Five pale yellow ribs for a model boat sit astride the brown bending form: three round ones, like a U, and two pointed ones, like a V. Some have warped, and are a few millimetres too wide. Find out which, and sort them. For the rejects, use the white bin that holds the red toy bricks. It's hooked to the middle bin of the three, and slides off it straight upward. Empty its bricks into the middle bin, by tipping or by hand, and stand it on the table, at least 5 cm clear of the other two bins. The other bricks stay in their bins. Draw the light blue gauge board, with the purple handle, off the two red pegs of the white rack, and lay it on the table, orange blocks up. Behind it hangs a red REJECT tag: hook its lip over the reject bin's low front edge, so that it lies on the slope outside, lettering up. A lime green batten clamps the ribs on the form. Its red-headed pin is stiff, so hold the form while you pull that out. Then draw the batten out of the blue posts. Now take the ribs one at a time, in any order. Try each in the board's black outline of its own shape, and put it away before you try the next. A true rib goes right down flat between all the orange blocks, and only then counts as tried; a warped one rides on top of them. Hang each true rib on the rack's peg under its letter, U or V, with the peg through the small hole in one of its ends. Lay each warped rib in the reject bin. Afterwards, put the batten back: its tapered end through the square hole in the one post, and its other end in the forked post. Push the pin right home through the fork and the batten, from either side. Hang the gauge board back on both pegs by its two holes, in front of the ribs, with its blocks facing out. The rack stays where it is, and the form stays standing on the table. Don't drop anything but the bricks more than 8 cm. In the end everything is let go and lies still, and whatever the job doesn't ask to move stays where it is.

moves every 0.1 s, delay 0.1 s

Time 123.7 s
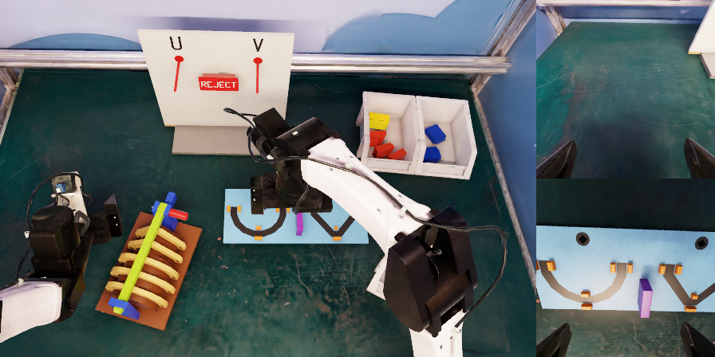C561 R515692341502599513600498504096 L417697346488546588599502513097

R479466539537504502500
R478463540538504503500
R477461541538504504500
R478460540538505504500
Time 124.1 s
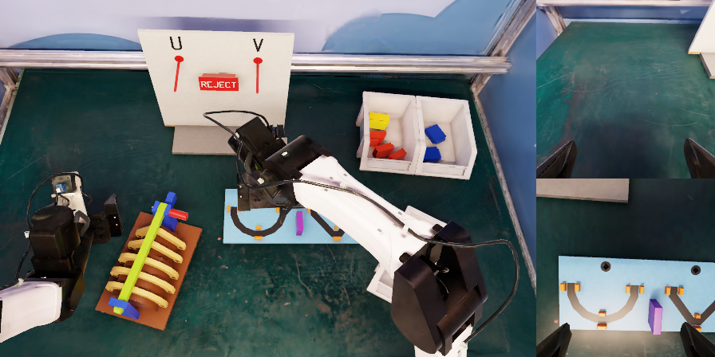C561 R510687346502593536600496505096 L417697346488546588599502513097

R478457541539505505500
R478454540539505505500
R478450541540504506500
R477447542541504506500
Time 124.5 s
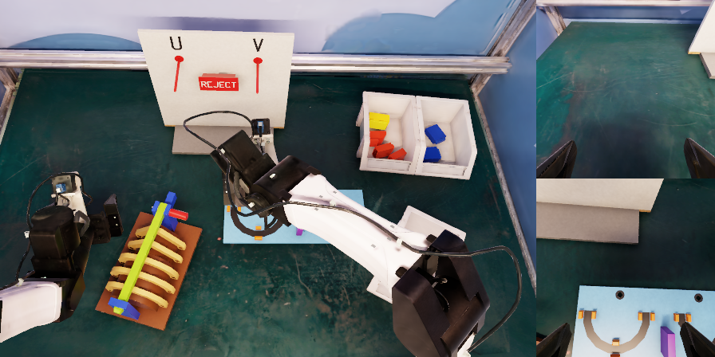C561 R504683352502580560600495504096 L417697346488546588599502513097

R474445545540504506500
R472444547539504506500
R476451542533505506500
R475460544529505506500
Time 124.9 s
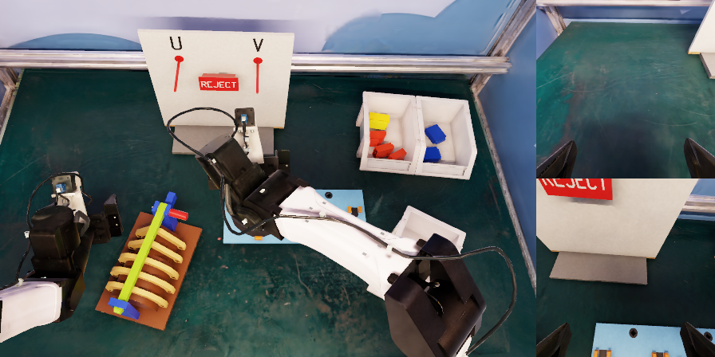C561 R496674361499560580600495504096 L417697346488546588599502513097

R474464543526504506500
R474463542525504506500
R478463537523504506500
R484466528520504506500
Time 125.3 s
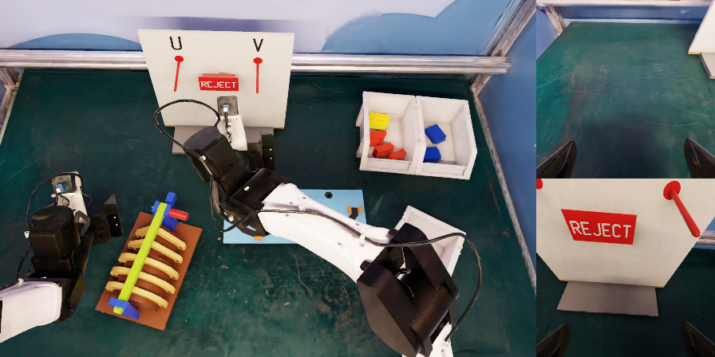C561 R490671370499546589600494504096 L417697346488546588599502513097

R488468524518504506500
R489470522516504506500
R489471522515504507500
R491474520514504507500
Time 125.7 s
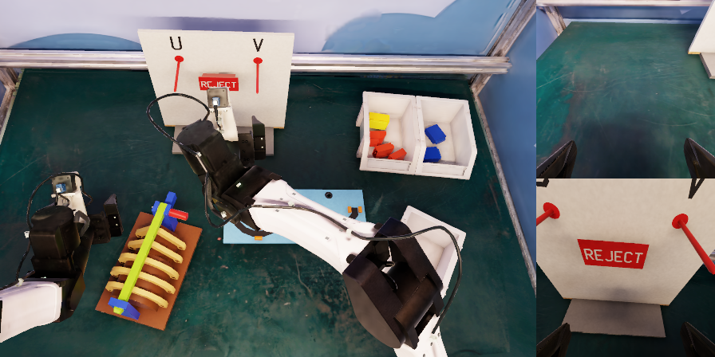C561 R486668375499537593600494503096 L417697346488546588599502513097

R493476518513504507500
R494476517513504506500
R494476518513504506500
R494476518513504507500
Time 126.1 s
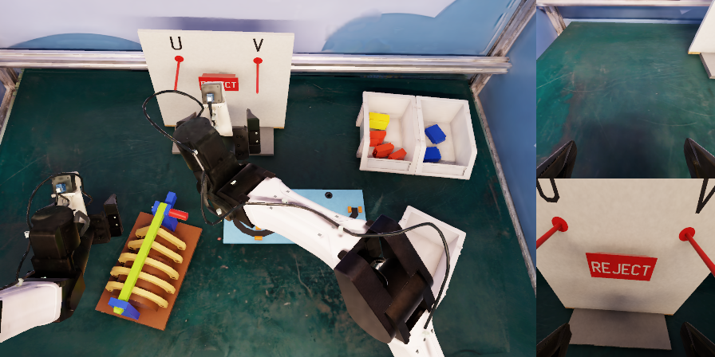C561 R484667378499533594600494503096 L417697346488546588599502513097

R496477515511504507500
R498479512510504507500
R499479510509504507500
R500480510509504507500
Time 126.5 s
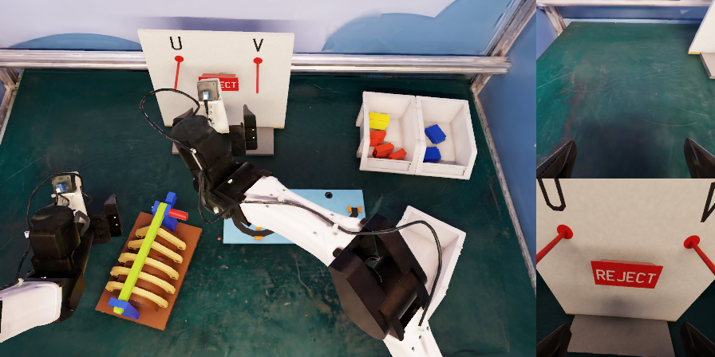C561 R482666380499530595600494503096 L417697346488546588599502513097

R500480510509504507500
R500481510509504507500
R499483508508503506500
R499486506506502505500
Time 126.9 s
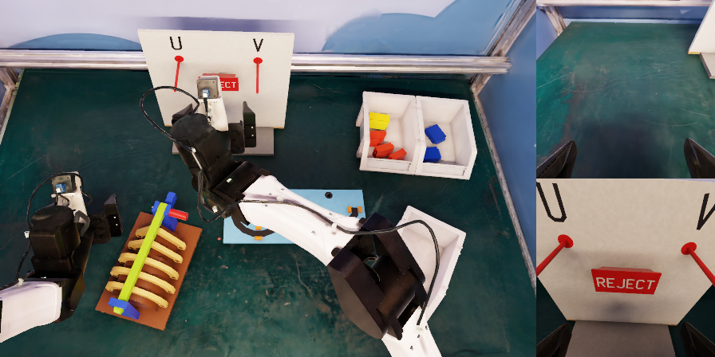C561 R482663381500526597600496501096 L417697346488546588599502513097

R499490504504501504500
R500494502502500503500
R500498501
hold
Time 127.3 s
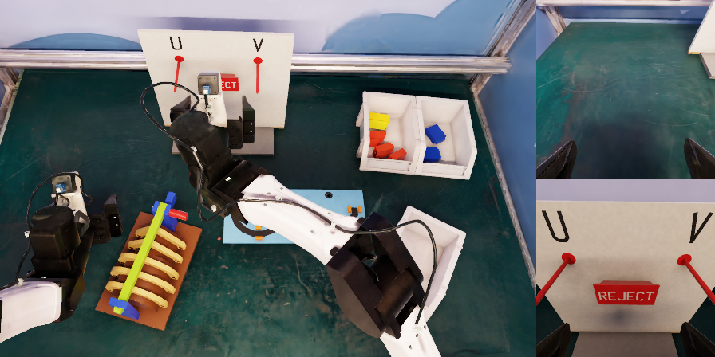C561 R482660382500522597600500500096 L417697346488546588599502513097

hold
R500502500
R500502500
R500502500
R500502500
R500502500
R500502500
hold
R501502500
R501502500
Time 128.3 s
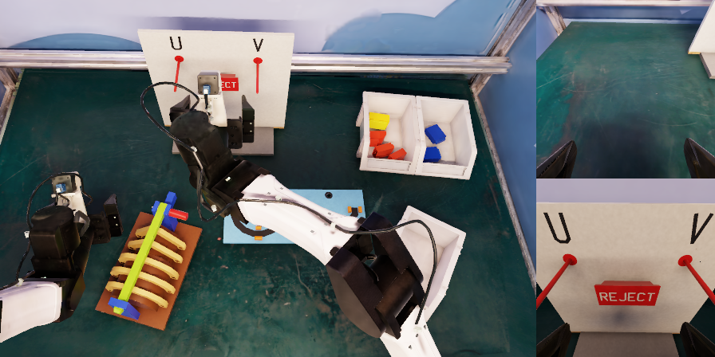C561 R481660382500522597600500500096 L417697346488546588599502513097

R501502500
hold
hold
hold
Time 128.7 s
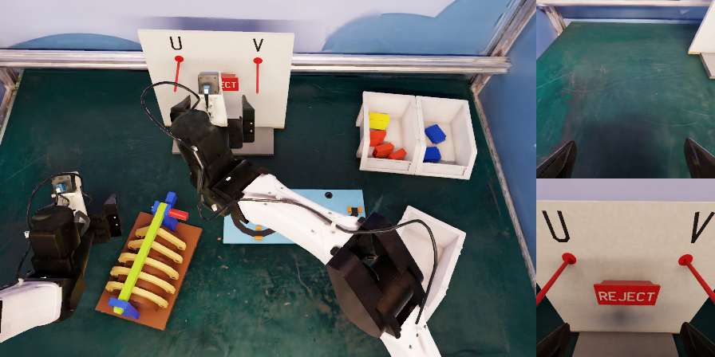C561 R482661382500523597600500500096 L417697346488546588599502513097

hold
R500502508
R501503516
R501503515
R500504517
R498504515501500499500
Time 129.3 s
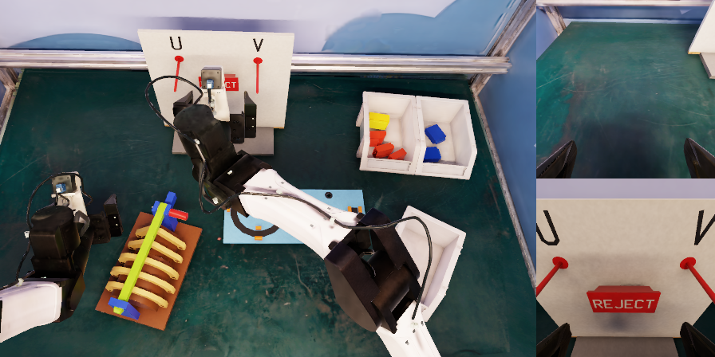C561 R483662386501523597600500499096 L417697346488546588599502513097

R495501515
R497501510
R498500509
R498499509
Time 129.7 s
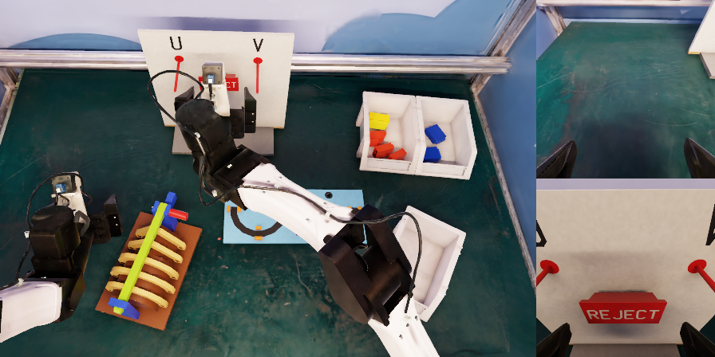C561 R482663389501523597600501499096 L417697346488546588599502513097

R497499510
R498501511
R498502510
R498502508
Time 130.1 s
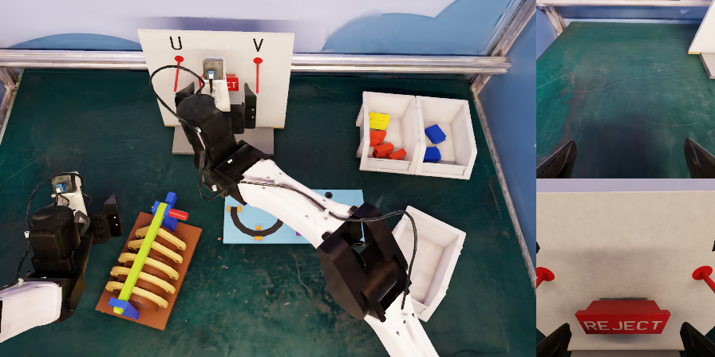C561 R482663392501523597600501499096 L417697346488546588599502513097

R498501505
R497500503
R497499502
R497498502
